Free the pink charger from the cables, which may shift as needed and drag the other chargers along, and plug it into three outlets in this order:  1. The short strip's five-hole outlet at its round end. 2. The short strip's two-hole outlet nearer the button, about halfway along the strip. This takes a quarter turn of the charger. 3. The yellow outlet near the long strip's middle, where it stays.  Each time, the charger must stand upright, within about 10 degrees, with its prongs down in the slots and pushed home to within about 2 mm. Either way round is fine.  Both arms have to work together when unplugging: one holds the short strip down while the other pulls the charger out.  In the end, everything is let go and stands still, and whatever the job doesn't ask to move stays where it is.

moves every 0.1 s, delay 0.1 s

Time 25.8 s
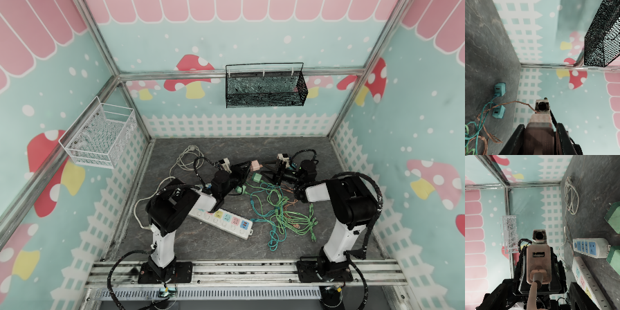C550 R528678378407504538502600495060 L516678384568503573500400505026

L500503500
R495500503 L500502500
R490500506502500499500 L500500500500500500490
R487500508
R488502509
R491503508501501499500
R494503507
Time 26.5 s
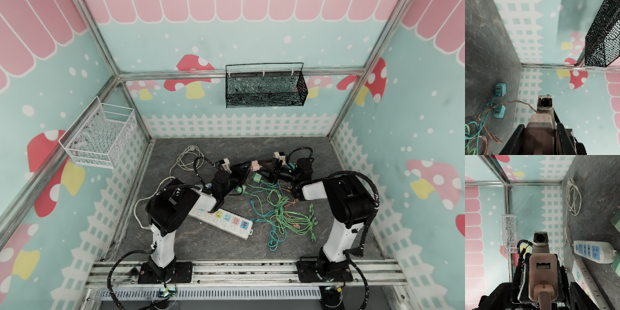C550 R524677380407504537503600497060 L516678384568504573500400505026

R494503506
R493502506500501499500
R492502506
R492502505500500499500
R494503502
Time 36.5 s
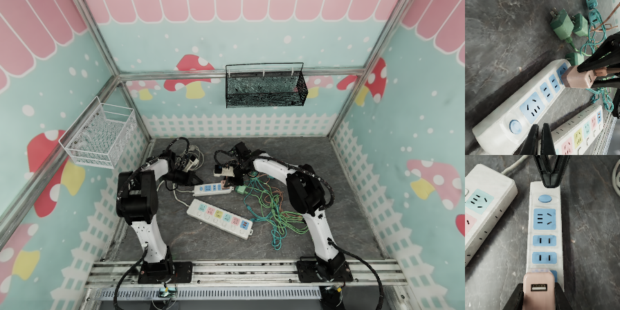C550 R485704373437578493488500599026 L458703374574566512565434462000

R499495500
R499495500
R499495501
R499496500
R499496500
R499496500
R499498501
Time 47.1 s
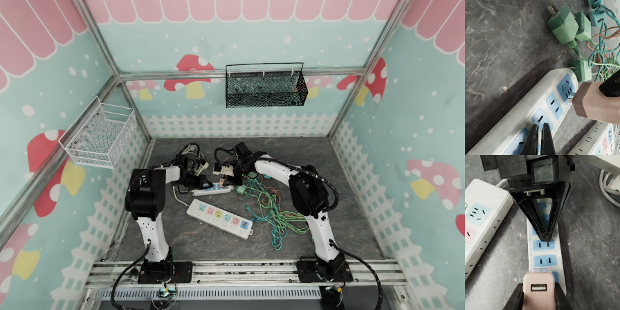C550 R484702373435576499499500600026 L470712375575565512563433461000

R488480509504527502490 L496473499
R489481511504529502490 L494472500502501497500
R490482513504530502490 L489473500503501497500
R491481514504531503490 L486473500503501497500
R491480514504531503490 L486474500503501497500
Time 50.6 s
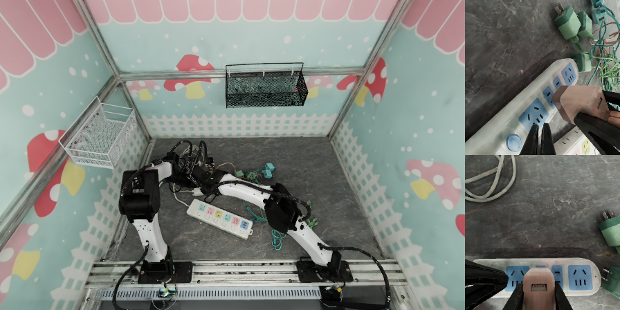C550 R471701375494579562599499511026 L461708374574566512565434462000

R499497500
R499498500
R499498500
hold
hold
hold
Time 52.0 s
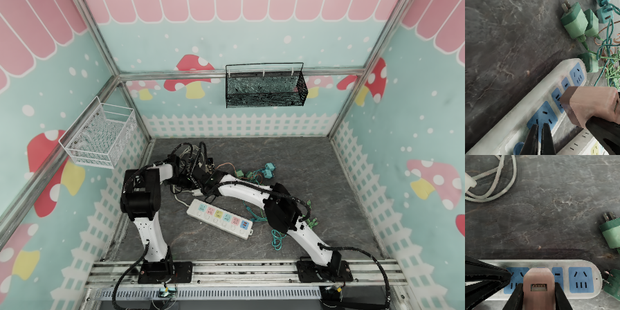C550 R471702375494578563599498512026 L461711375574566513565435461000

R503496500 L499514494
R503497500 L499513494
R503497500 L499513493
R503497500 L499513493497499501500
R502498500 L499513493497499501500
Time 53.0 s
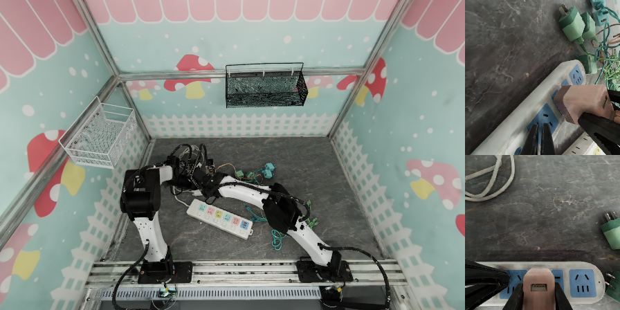C550 R472704375495577564599497512026 L461712375576563515563434460000

R502495499 L497512493496500504500
R502495499 L497512493495500504500
R502495499 L497512493496500504500
R501495499 L497512493496500503500
R501495499 L498511493496500503500
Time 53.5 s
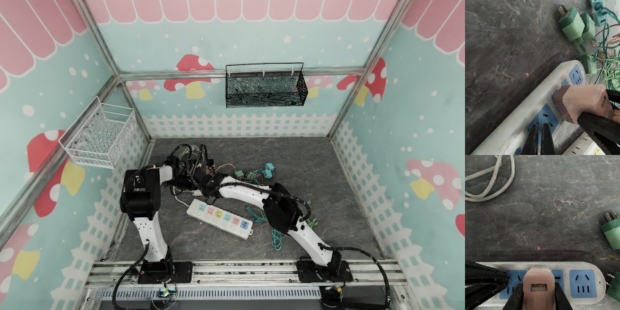C550 R472704375494577564599498512026 L461712375576563515563434460000

R501495499 L498511493496500503500
R501496499 L498511493496500503500
R501497499 L498511493496500503500
L497511493496500503500
L498511493496500503500
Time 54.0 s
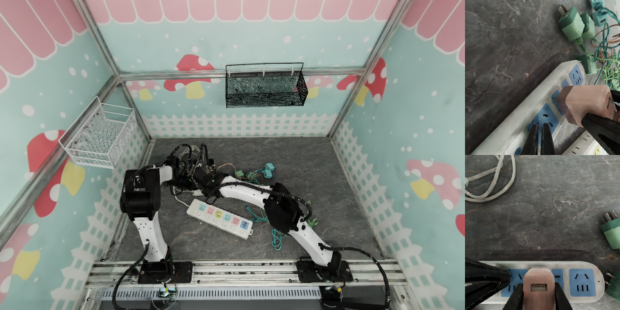C550 R472703375493577564599499512026 L461712375576563515563434460000

L498511493496500503500
L498511493496500503500
R501504499499501499490 L498511493496500503500
R502510499 L497511493496500503500
R502515498498500498490 L498511493496500503500
R502520498497500497490 L498511493496500503500
R504528495495500495490 L497511493496500503500
R507535492493499493490 L497511493496500503500
R508538491492499492490 L497511493496500503500
R509542490491499492490 L498511493496500503500
R509543489491499491490 L498511493496500503500
R509543488491499491490 L497511493496500503500
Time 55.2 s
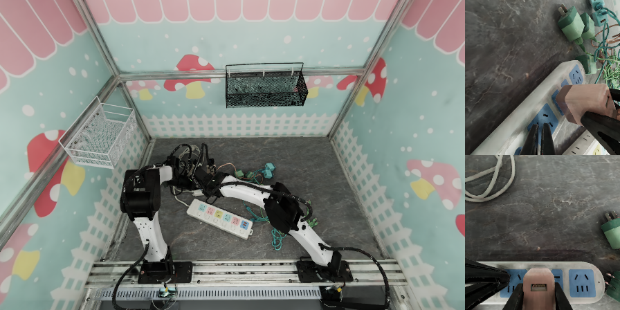C550 R472704375493577563599499512026 L461712375576563515563434460000

R509544488492499491490 L498511493496500503500
R510545489492499490490 L497511494496500503500
R510544489492499490490 L497511494496500504500
R510542490492500490490 L497511494496500504500
R510542490492499490490 L497511494496500504500
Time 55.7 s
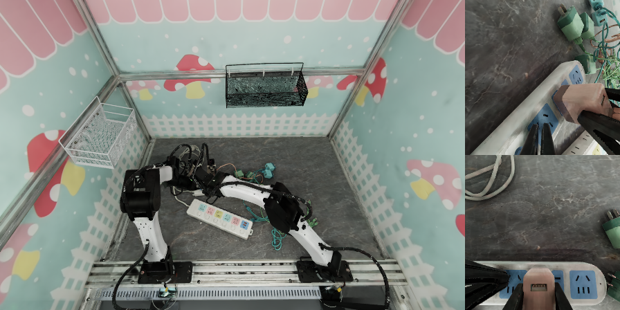C550 R472704375493578562599500512026 L462712375576563515563433460000

R510542490492500490490 L497511494496500504500
R510542490492499490490 L497511494496500504500
R510541490492500490490 L497511494496500504500
R511541490493500491490 L497511494496500504500
R511539491493500491490 L497511494496500504500
R509531493495500493490 L497511494496500504500
R507520496497500495490 L497511495496500504500
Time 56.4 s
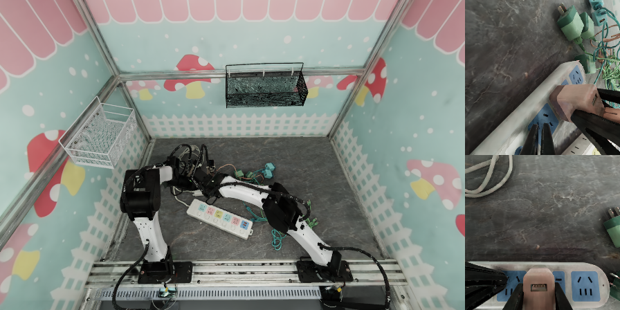C550 R472706375494578562599498512026 L462712375576563515563433460000

R504513498499500497490 L497511495496500504500
R503507501500500499490 L497511495496500504500
R502507500 L497511495496500504500
R502508500 L497511495496500504500
R501508499 L497511495496500504500
R501508499 L497511495496500504500
R501508499 L497511495496500504500
R501508499 L497511495496500504500
R501508499 L497511495496500504500
R501508499 L497511495496500504500
R501508499 L497511495496500504500
R501508499 L497511495496500504500
R501508499 L497511495496500504500
R501508499 L497511495496500504500
R501508499 L497511495496500504500
R501504500500501500490 L497511495496500504500
R500501501501502501490 L497511495496500504500
R498494503503502502490 L497511495496500504500
R496488505504502504490 L497511495496500504500
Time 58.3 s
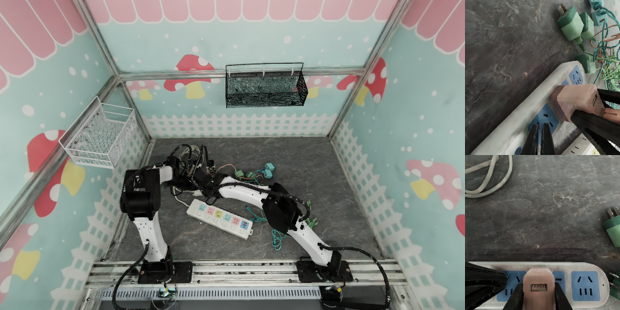C550 R472706375495578563599498511026 L462712375576563515563433460000

R496483506505502504490 L497511495496500504500
R495478508506503504490 L497511495496500504500
R495474508506503505490 L497511495496500504500
R495470509507503505490 L497511495496500504500
R495468510507502505490 L497511495496500504500
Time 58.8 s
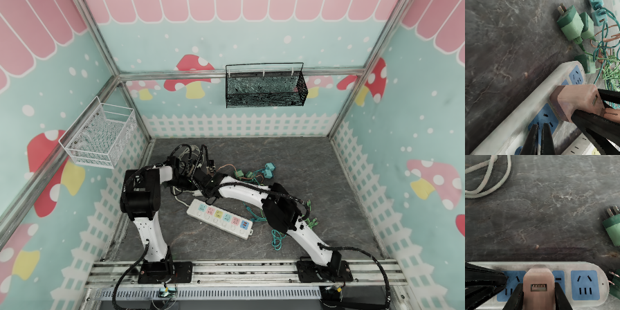C550 R472706375495578562599498510026 L462712375576563515563433460000

R495466509507502505490 L497511495496500504500
R495464510507502505490 L497511495496500504500
R495461510508502506490 L496511495497500504500
R494462510508502506490 L496511496497500504500
R494462510509502506490 L496511496497499505500
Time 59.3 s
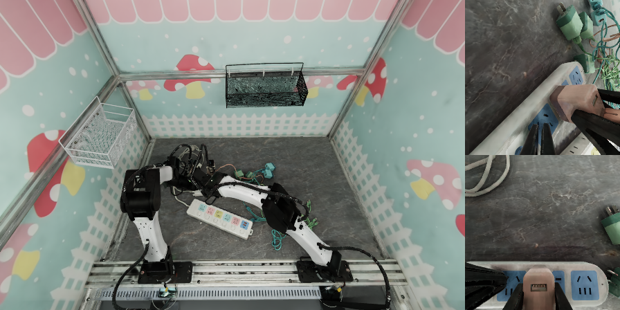C550 R472706375496579561599497510026 L462712375577562514562432460000

R494462510509502507490 L496511496497500505500
R494462511509502507490 L496511496497499505500
R494462511509502507490 L496511496497499505500
R494462511509502507490 L496511496497499505500
R494462511509502507490 L496511496497499505500
R494463511509502507490 L495511496497499505500
R494464510508502506490 L495511497497499505500
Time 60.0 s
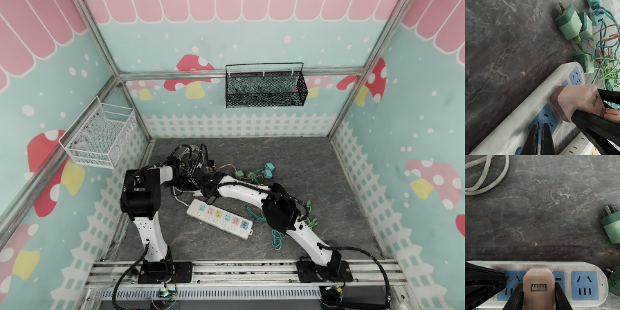C550 R473706374497579561599496510026 L462712374577562514562432460000

R494465510508502506490 L495511497497499505500
R494467510508502506490 L495511497497499505500
R493470511508502507490 L494512497497499506500
R493471510508501507490 L493513497497499507500
R492472510508501507490 L493513497497499507500
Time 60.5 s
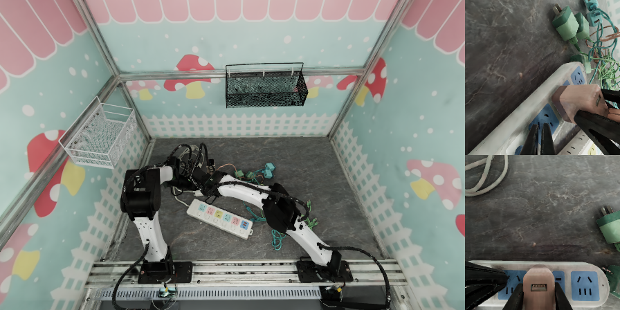C550 R473704374498579561599495510026 L463711374578561514560431460000

R492474509507501507490 L493513497497499507500
R492477508506501507490 L493514496497499507500
R495507498 L494511497497499506500
R501549490490497493490 L494511497497499506500
R504570488486496487490 L494511497497499506500
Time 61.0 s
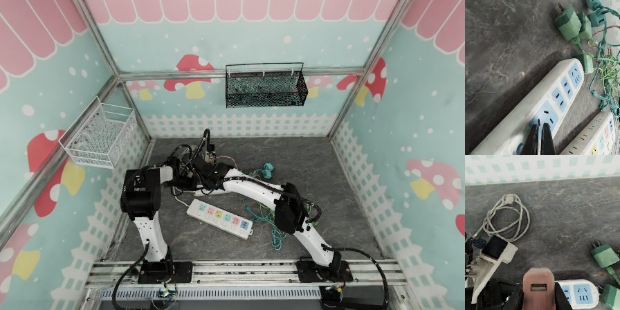C550 R470680380488565576599511506026 L462712374578561514561432460000

R503567488487496488490 L494511497497499506500
R502556489488496490490 L494511497497499506500
R501539491491497493490 L494511497497499506500
R500518495495498497490 L494511497497499506500
R499504498 L494511497497499506500
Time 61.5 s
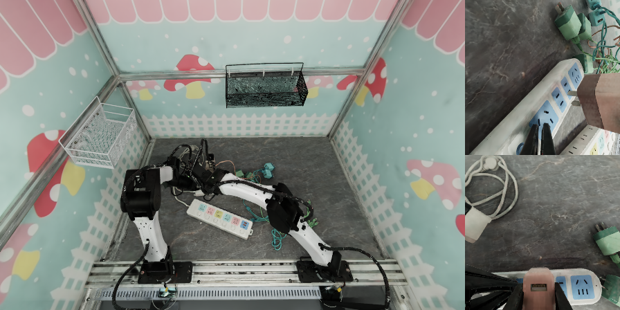C550 R471696377494573568600501508026 L462712374578561514561432460000

R499497500 L494511497497499506500
R500497501 L494511497497499506500
R500496501 L494511497497499506500
R500496501 L494511497497499506500
R500497500 L494511496497499506500
R500497501 L494511497497499506500
R500497501 L494511496497499506500
R500496501 L494511497497499506500
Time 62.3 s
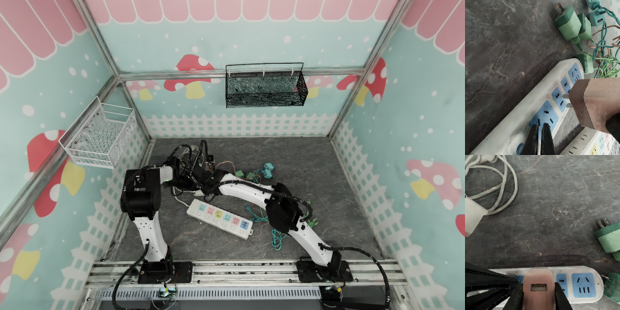C550 R471698377494575566600501509026 L462712374578561514561432460000

R499496501 L494511497497499506500
R499496501 L495505497497499505500
R500495501 L496500497498499504500
R500495499501499501490 L496494498498500503500
R500495497501497501490 L497488498
R502493490500492500490 L498483500500500502500
R502486485501487501490 L499478501
R499478478501481503490 L498475501503500500500
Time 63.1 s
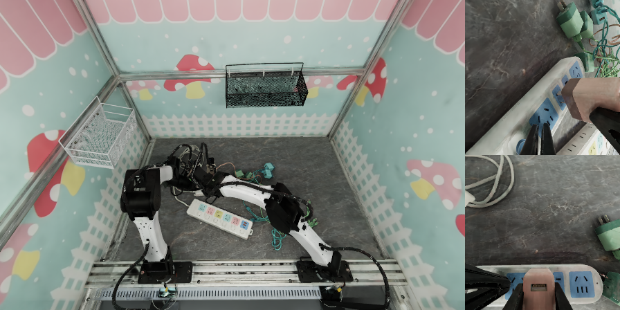C550 R473701375494576565599497512026 L462712374577563513563432462000

R495474474501477505490 L498472501504500499500
R491475471501474505490 L495471499506501499500
R490478470501472505490 L493469497509502499500
R490482470501471504490 L488468493511503499500
R490484470501471503490 L485467491513503499500
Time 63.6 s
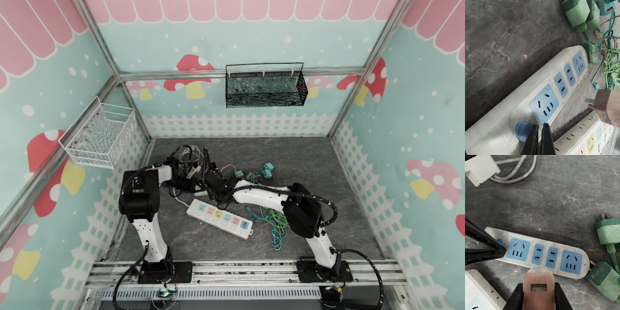C550 R477697365479577560593497537026 L460712370574567510566433465000

R489485469501471504490 L484468488514504499500
R489486467501470504490 L485469485515504500500
R490488466500470504490 L489471483515505501500
R490489466500469504490 L491473483516505501500
R490490465500469504490 L495475485516505501500
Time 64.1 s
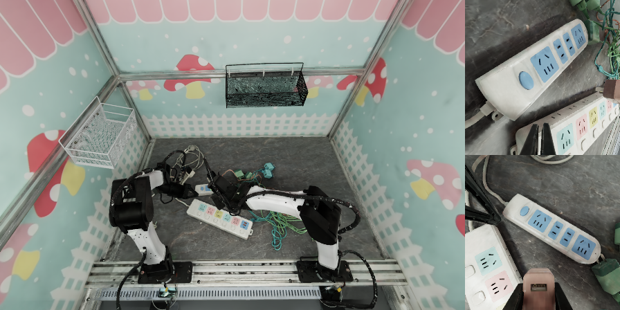C550 R479697353462579549576496565026 L453710360570570512568439460000

R491492464500469504490 L497478486516505501500
R489491473500477505490 L500478494514504499500
R489491475500478505490 L501479497514503499500
R489491477500480505490 L501479500514503499500
R491492477500481505490 L502480499514502499500
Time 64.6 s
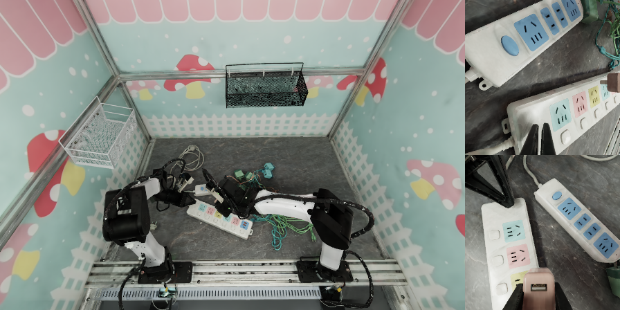C550 R480698344451580536556496583026 L451710351567573512569444453000

R491494480500484505490 L502479502514502499500
R490495483500486505490 L501479504514502498500
R490497485500488505490 L501480505514502498500
R490496487499490505490 L502480507513502498500
R490496489499492505490 L502480507513502498500
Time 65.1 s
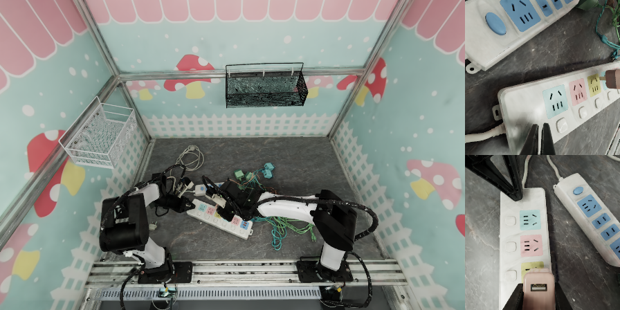C550 R481700340448580529544496590026 L451710346565574514569448450000

R490496491499494505490 L502479507513502498500
R491498492499495505490 L502480506513502498500
R491498493499496505490 L503479508512501497500
R491496493499496505490 L503479511512501496500
R490495494499496505490 L502479513511501496500
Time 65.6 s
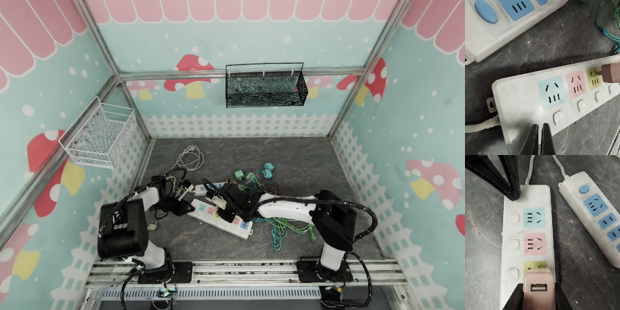C550 R481701339446580528542497591026 L451710344564575514570451448000

R491495493499496504490 L502479514511501496500
R491495493499496504490 L503479514511500496500
R492495493499496504490 L503479514511500496500
R493496494499496503490 L503481513510500496500
R495497496499497502490 L504485510507500495500
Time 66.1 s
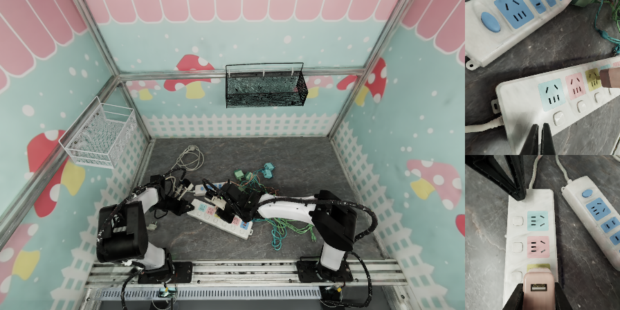C550 R479701338444578527540498592026 L450708345564575518570454445000

R497497498 L504490507504501496500
R498498499 L503493505502501497500
R499498500 L501495504
R499498501 L500498502
R499498501
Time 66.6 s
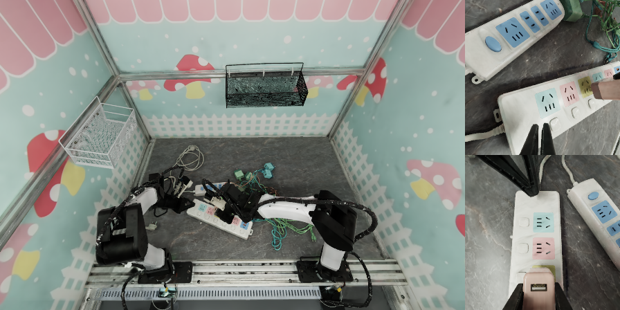C550 R479700337442578524538499592026 L451705347567571522568454442000

R499498501
R499498501
R499498501
R499498501 L500502499
R499498501 L500502499
R499498501 L500502499
R499498501
hold
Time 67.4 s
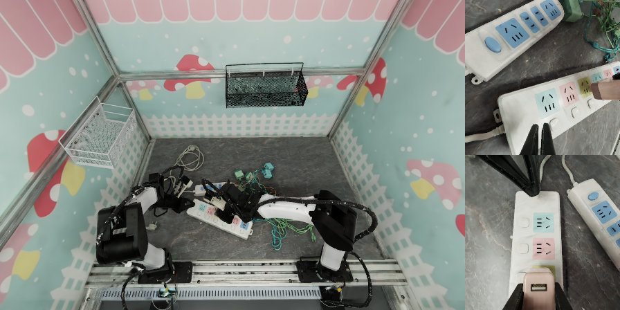C550 R479700337442578525538499593026 L451705347567571521567454442000

hold
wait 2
R500500500 L501509503
R499500500500501501490 L501516506
R499501500 L501518507
R499502500 L500517504
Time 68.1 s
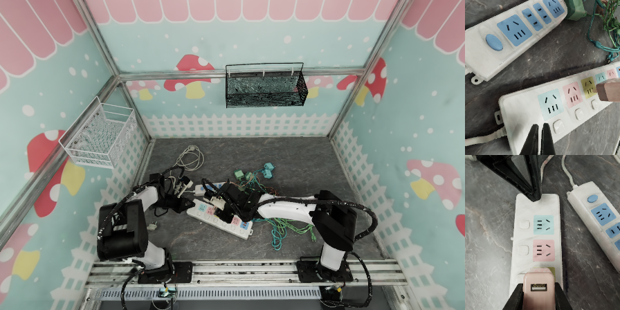C550 R478700337442578525538499593026 L451708348567571520567452443000

R499503500 L500515500
R500504501 L500514497
R501505501 L499513495
R501506501 L498512494
R502507501 L498512493
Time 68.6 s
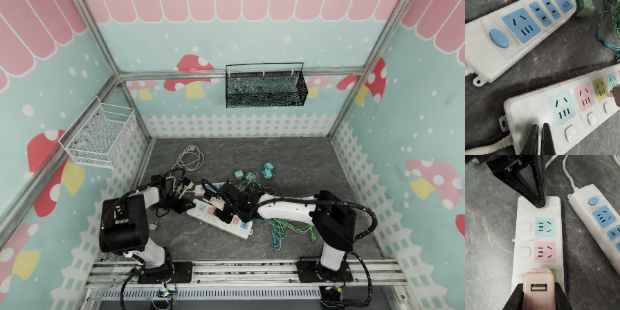C550 R477699337441577525537499593026 L451711349567571521567453443000

R502508501 L498512493
R502510501 L498512492
R503511501 L498512492
R503513500 L498512492499501503500
R504515500 L498512492499501503500
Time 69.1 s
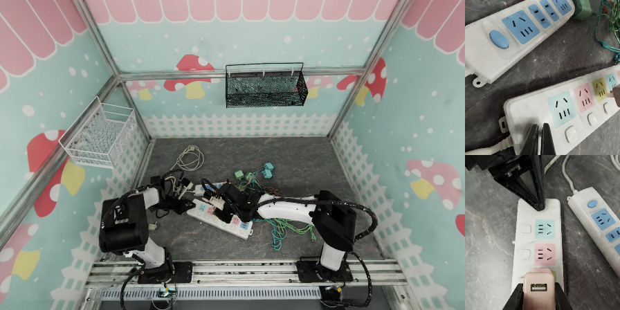C550 R477699337440576525537499593026 L451711349569569522566453442000

R504515500 L498512492498501503500
R505516499 L497512492498501503500
R505516499499501497490 L497512492497500504500
R506517499499501497490 L497511492497500504500
R506517499499501497490 L497511492496500504500
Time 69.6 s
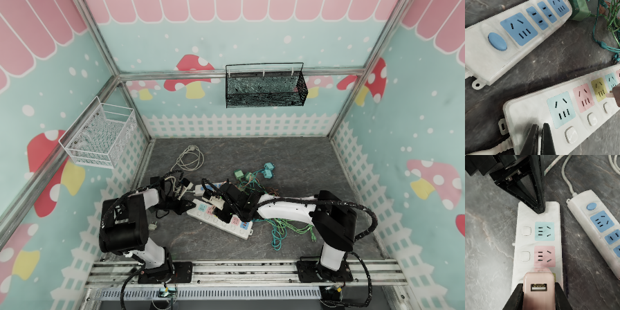C550 R476698338439575526537498593026 L451711349570568523565453440000

R505515499499501497490 L497511492496500504500
R503511500 L497511492496500504500
R501507500 L497511492496500504500
R501505500 L496511493496500504500
R501503500 L496511493496500504500
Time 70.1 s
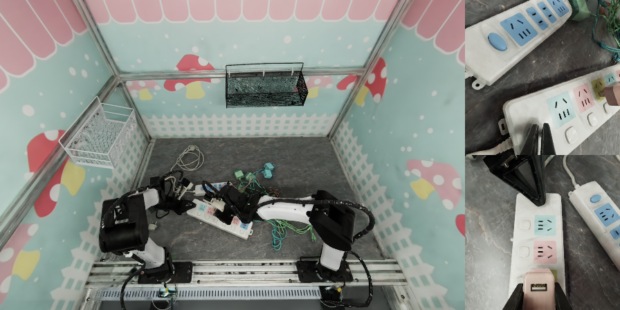C550 R478702337441577525538498593026 L451711349570568523565453440000

L497511493496500504500
L497511492496500504500
L497511493496499504500
L496511493496499504500
R502506500499500499490 L496511493496499504500
R503512499498501498490 L496511493496499504500
R505517499498501497490 L497511492496499504500
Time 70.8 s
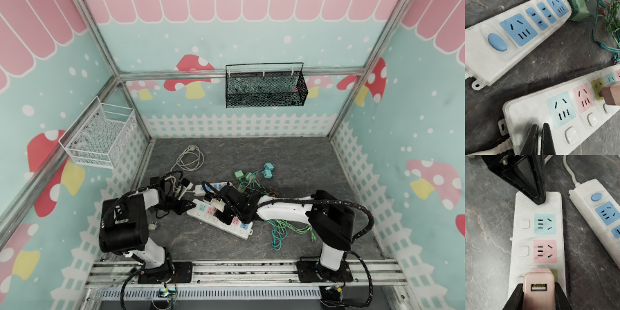C550 R478703337441577525538499593026 L451711349570567524565453440000

R506519499497501496490 L497511493496499504500
R511525496496501493490 L496511493495499504500
R516532494494501490490 L496511493495499505500
R518535493494501489490 L496511493495499505500
R520538492493500487490 L496511492495499505500
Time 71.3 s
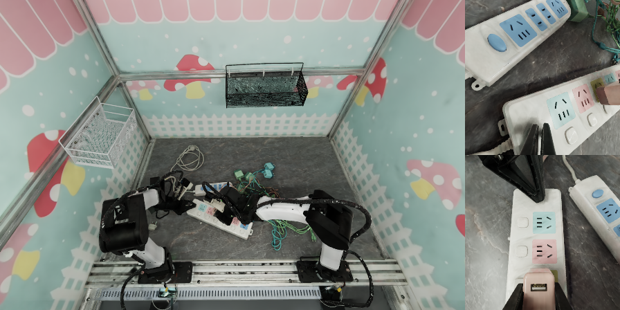C550 R478704337442577526539499592026 L451711349570567524565453440000

R521539491493500487490 L496511493495499505500
R522540491493500486490 L496511493495499505500
R523541490493500486490 L496511492495499504500
R523541490493500486490 L496511492495499504500
R523537490493500487490 L496511493495499505500
R523537490493500486490 L496511492495499505500
R523536490493500486490 L496511492495499505500
R523536490493500486490 L496511492495499505500
R523536490493500486490 L496511492495499505500
R523536490493500486490 L496511492495499505500
R523536490493500486490 L496511492495499505500
R523536490493500486490 L496511493495499505500
R519530492494500489490 L496511492495499504500
R515523494495500492490 L496511492495499505500
R511517496497500494490 L496511492495499505500
R507510498498500496490 L496511492495499505500
R507511498498500496490 L496511492495499505500
R507511498498500496490 L496511492495499504500
R507511498498500496490 L496511492495499505500
R507511498498500496490 L496511492495499505500
R508511498498500496490 L496511492495499505500
R507511498498500496490 L496511492495499505500
R507511498498500496490 L496511492495499505500
R507511498498500496490 L496511492495499505500
R507511498498500496490 L496511492495499504500
R507511498498500496490 L496511492495499505500
R507511498498500496490 L496511492495499505500
R507511498498500496490 L496511492495499505500
R508511498498500496490 L496511492495499505500
R504504499499500498540 L496511492495499505500
R500496501500500500540 L496511492495499505500
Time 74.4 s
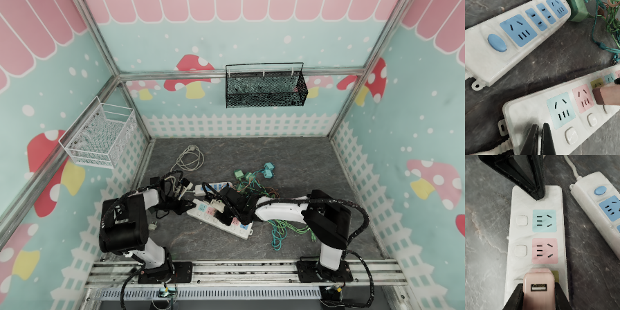C550 R478706337442577525539499592029 L451711349570567524565453440000

R500496500500502500537 L496511492495499505500
R501495500499503500507 L496511492495499505500
R503493499498508501500 L496511492495499505500
R504491498496512502500 L496511493495499505500
R506488496495518503500 L496511492495499505500
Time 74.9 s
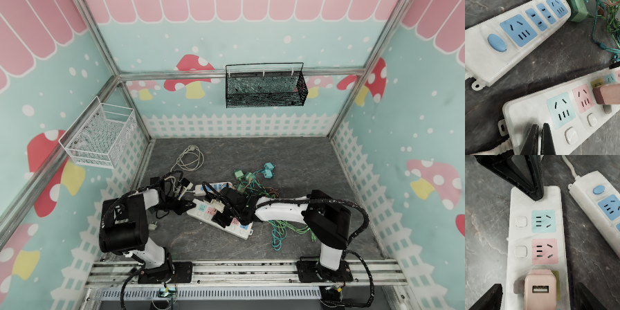C550 R477705337442577526542500591069 L451711349570567524565453440000

R509485495494521503500 L496511492495499505500
R512482495494524504500 L496511493495499505500
R514480496493526504500 L496511492495499505500
R515478496493527505500 L496511492495499505500
R516478495493527505500 L496511492495499505500
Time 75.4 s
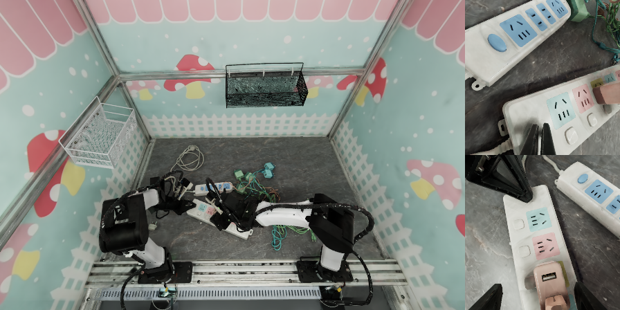C550 R478703334446577535562508578069 L451711349570567524565453440000

R517476493493527506500 L496511492495499505500
R517475492492528506500 L496511492495499505500
R518475492492528506500 L496511492495499504500
R517474492493528507500 L496511492495499505500
R516472494493528507500 L496501495498500502500
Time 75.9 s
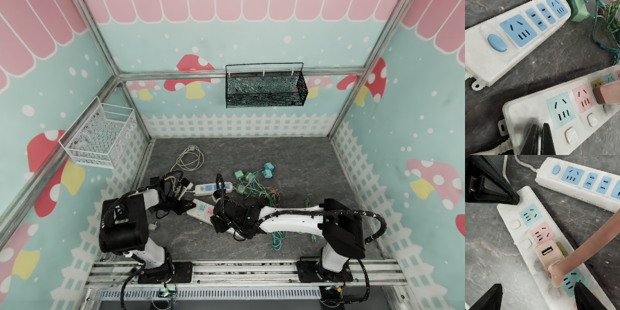C550 R481698330453578542581519555069 L451711349570567524565453440000

R514468494494528508500 L495490498500500500500
R514467495494528508500 L493483497
R516469495495527508500 L490476496
R516474496496523506500 L491472498
R515478499497518504500 L493469502503500499500
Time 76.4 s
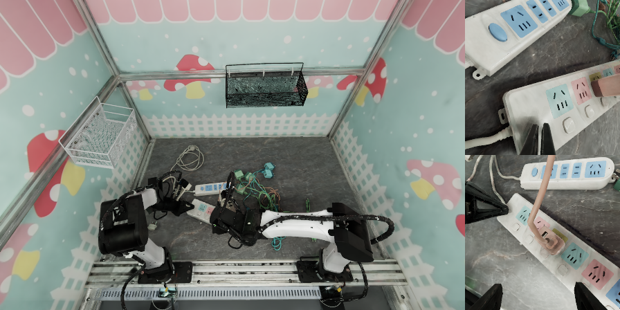C550 R483691325459578548591531527069 L449710347569569522566452442000

R513480501499514503500 L495472502504501499500
R512481502500511502500 L497475502503501499500
R511482502501508501500 L498479503503501499500
R509482503501506501500 L498478504504500498500
R508482504502504501500 L497478504504500498500
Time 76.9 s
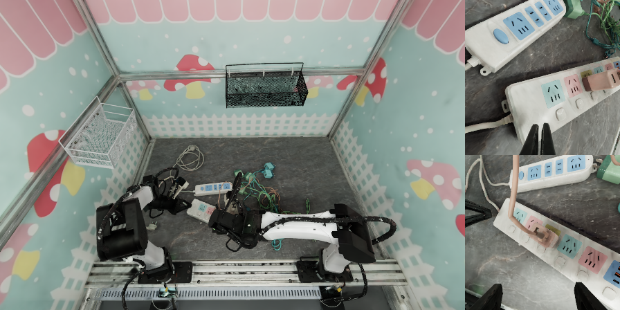C550 R485690324464579550593534514069 L447706346569569521566452442000

R507482504502503501500 L497476505505500498500
R507482504503502500500 L498476506505500498500
R506483504503502500500 L499478506505500498500
R505485504503502500500 L500481506505500498500
R504491503 L501483506505500498500
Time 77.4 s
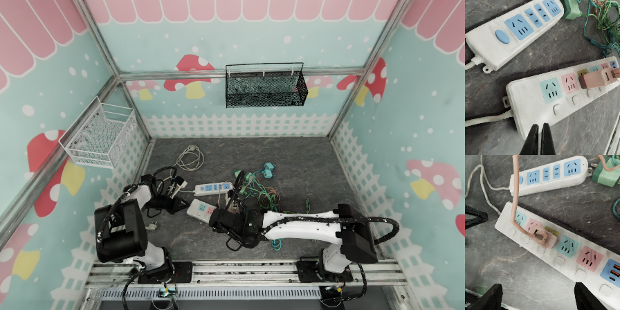C550 R486687324464578552593535512069 L446703346569570520566452442000

R503498501 L501483507505500498500
R502502500 L501483507505500498500
R500502500 L501483507506500498500
L501485506505500498500
L502489504503500498500
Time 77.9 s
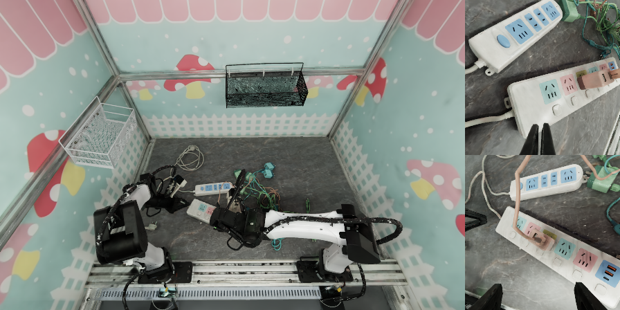C550 R487685325466577553593534511069 L446701346569569522566454440000

L502494502
L502497501
hold
hold
hold
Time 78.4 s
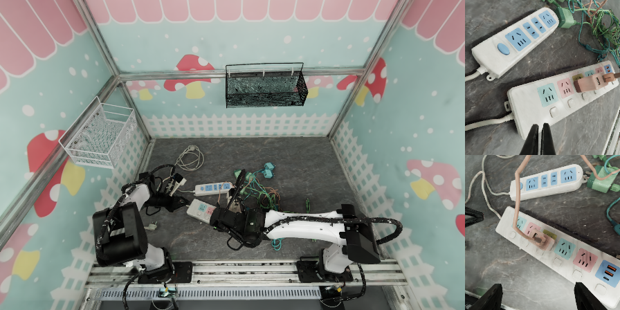C550 R487685325466577553593534511069 L446699347570568523565454440000

hold
hold
hold
hold
hold
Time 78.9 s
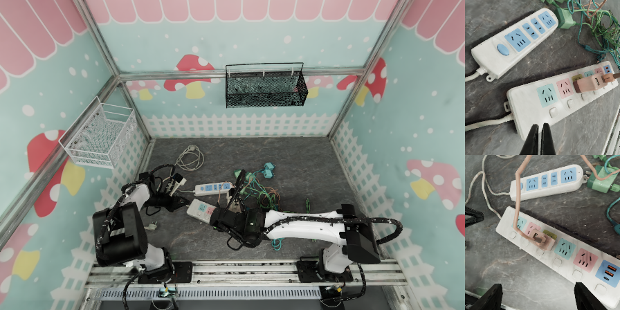C550 R487685325465577553593534511069 L446699347570568523565454440000

hold
hold
hold
hold
hold
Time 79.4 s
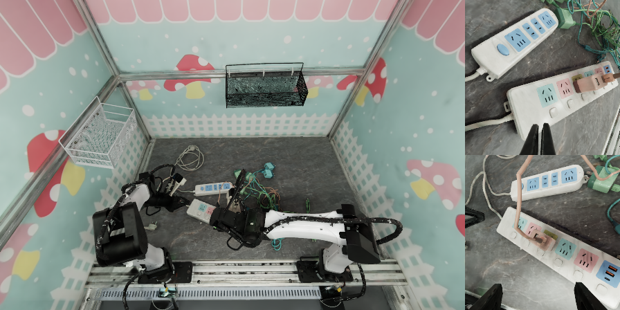C550 R487685325465577553593534511069 L446699347570568523565454440000

hold
hold
hold
hold
hold
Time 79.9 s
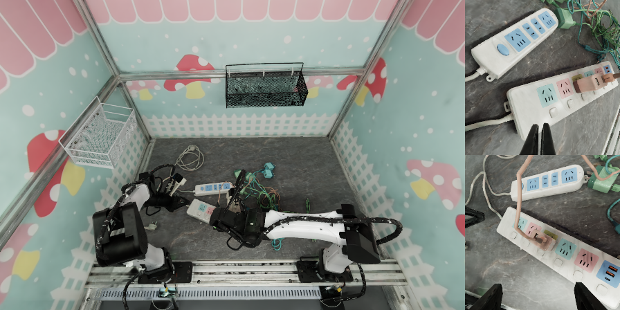C550 R487685325465577553593534511069 L446699347570568523565454440000

done
